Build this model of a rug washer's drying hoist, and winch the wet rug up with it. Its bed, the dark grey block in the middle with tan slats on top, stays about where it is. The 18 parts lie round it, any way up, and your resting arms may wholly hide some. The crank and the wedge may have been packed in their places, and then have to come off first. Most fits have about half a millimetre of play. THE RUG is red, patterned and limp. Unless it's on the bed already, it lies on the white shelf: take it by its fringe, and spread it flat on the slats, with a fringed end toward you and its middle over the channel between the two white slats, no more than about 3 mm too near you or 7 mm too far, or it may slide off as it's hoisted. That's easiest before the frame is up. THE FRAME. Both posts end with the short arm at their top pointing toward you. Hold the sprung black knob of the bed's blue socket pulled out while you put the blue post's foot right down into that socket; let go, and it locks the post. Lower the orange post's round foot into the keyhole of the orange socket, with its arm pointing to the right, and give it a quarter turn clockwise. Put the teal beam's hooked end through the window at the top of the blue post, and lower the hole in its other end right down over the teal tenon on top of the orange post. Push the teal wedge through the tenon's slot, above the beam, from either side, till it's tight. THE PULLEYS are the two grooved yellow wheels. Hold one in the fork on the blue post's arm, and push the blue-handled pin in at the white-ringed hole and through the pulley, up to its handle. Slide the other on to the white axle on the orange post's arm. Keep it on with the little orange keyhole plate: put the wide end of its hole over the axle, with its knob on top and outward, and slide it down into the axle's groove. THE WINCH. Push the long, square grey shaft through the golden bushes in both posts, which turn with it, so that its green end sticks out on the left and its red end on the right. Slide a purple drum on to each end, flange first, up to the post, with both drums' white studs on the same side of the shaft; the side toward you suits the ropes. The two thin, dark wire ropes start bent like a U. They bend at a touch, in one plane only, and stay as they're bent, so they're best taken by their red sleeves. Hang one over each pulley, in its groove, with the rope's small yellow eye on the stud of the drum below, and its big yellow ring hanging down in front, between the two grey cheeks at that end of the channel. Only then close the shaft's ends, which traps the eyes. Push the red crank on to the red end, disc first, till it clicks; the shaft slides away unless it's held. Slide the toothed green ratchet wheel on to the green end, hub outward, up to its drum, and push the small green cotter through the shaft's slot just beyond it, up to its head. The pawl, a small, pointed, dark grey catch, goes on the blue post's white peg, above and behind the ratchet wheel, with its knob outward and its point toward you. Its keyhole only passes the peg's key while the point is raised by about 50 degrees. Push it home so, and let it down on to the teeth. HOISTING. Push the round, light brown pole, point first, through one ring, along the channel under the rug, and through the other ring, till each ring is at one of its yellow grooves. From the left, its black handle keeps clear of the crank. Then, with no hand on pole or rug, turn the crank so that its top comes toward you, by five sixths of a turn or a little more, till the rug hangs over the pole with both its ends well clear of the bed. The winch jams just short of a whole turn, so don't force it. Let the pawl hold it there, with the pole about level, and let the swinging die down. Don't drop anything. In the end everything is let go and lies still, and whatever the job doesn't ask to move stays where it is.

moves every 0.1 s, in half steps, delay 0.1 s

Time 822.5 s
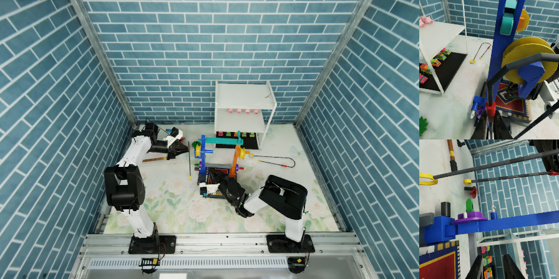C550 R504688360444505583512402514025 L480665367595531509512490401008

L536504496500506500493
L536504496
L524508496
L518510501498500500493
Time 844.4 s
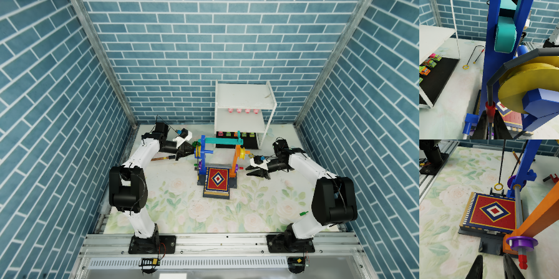C550 R546683352414550499491487599025 L490667366596529503506490401008

R468506474548474473500
R466510474548476471500
R466512476548476471500
R467510480550476471500
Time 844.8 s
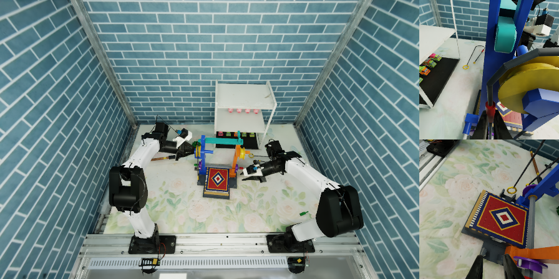C550 R540683345420560496474471592025 L490667366596529503506490401008

R465510486550478471500
R465512490550480473500
R462512497550484473500
R458510505550486475500
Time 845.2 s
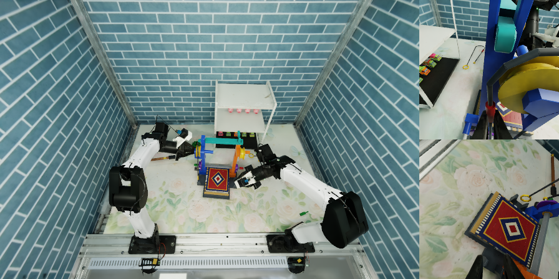C550 R533685339429570496456460581025 L490667366596529503506490401008

R451508517553492476500
R448508526553494478500
R438514534549502479500
R433516553549510483500
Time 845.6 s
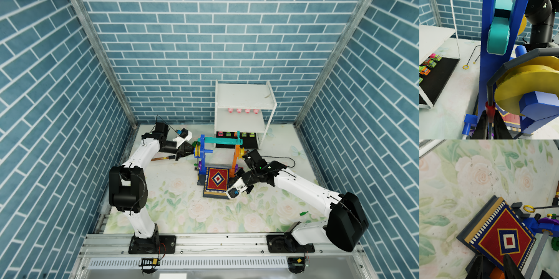C550 R524688336438578504443451566025 L490667366596529503506490401008

R427512573547518489500
R422500587548524495500
R422486593546526503500
R437470580541522507500
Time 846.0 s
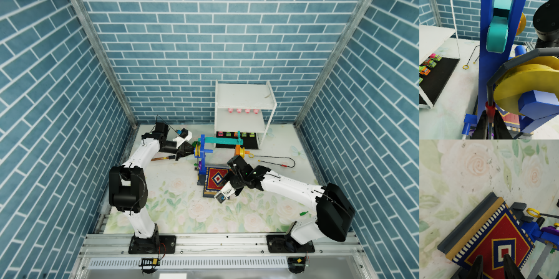C550 R515695340447583517438449560025 L490667366596529503506490401008

R445466574537520510500
R448466568533518510500
R444468562531516510500
R448470556529514510500
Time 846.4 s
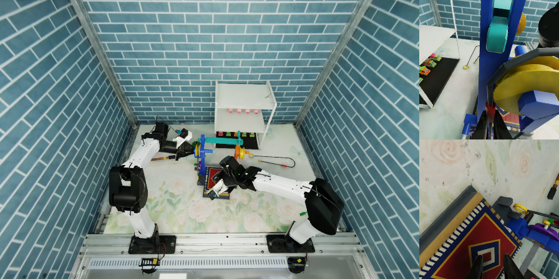C550 R509696347449581529442443558025 L490667366596529503506490401008

R453466549527514510500
R459464547525512510500
R461462545523512511500
R463464543521510511500
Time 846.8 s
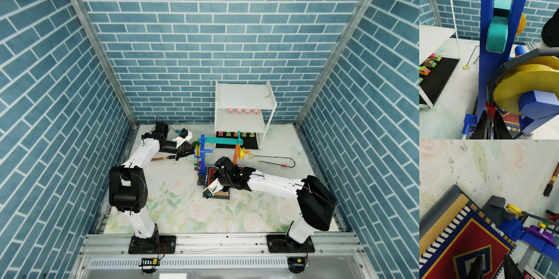C550 R506697350451580535443440557025 L490667366596529503506490401008

R463464541521510511500
R462466539521510511500
R466464532519508511500
R470464530519506511500
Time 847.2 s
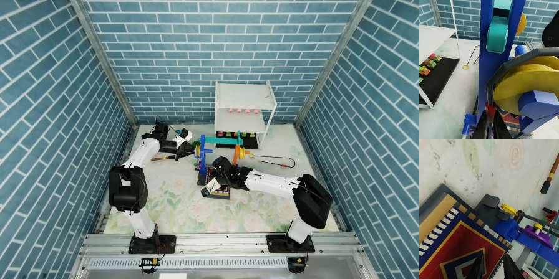C550 R504698352452579538444439556025 L490667366596529503506490401008

R474462528517506511500
R474462526517506511500
R476462526515506509500
R476464524515506509500
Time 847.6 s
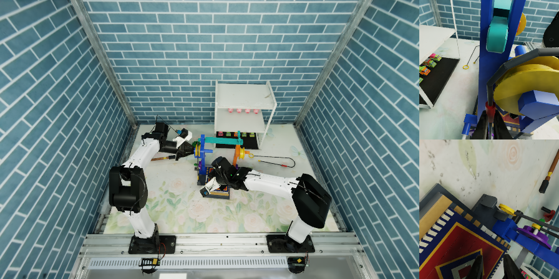C550 R503698353452578540445438556025 L490667366596529503506490401008

R479468521513504509500
R487480515509502507500
R494492506
R498496502
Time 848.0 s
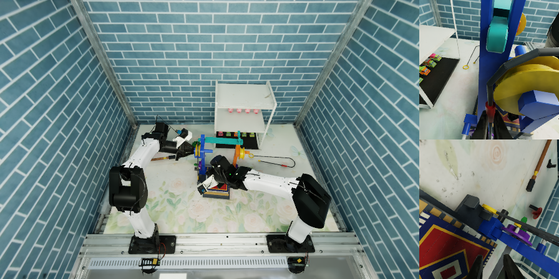C550 R500693355449574545448432553025 L490667366596529503506490401008

hold
hold
hold
R509488515503512508500
R516476533507524516500
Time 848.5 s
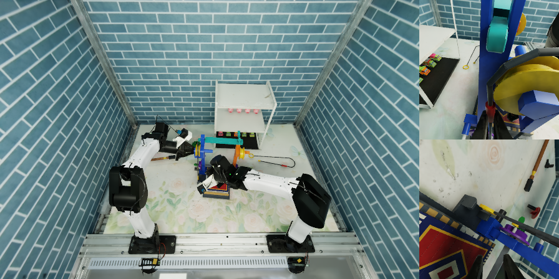C550 R500693356449573546449432553025 L490667366596529503506490401008

R523466545509530519500 L498498500
R529466544511532521500
R533466542511530519500 L498496500
R526470528509522515500
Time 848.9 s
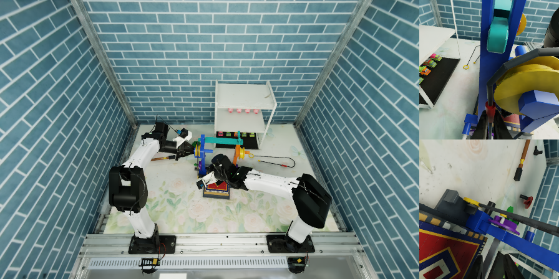C550 R501690361450567554461426555025 L490666366596529503506490401008

R522470525507518514500
R522474523507516512500 L498500496
R523476520507516512500
R523478520507516510500
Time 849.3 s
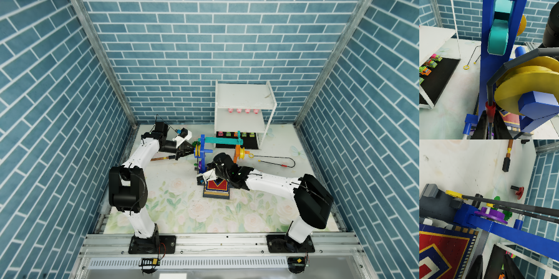C550 R502687364450563560470423556025 L489666366596529503507490401008

R523478518505514510500
R523476518505514510500 L500498500
R523478518505514510500
R521480513505510508500
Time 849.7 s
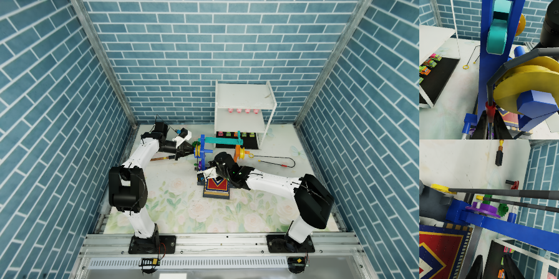C550 R504686367452560564475421556025 L489666366596529503506490401008

R518484507504508506500
R518486505504506506500
R518488503502504504500
R516490501
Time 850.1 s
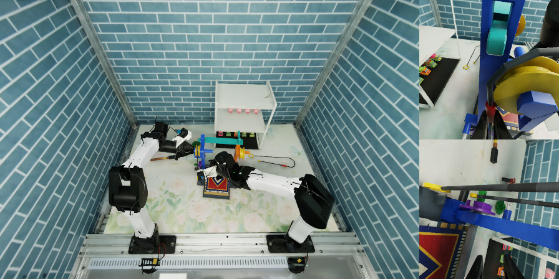C550 R504685368452559565478420556025 L489666366596529503506490401008

R516488503
R514490501
R508496501
hold
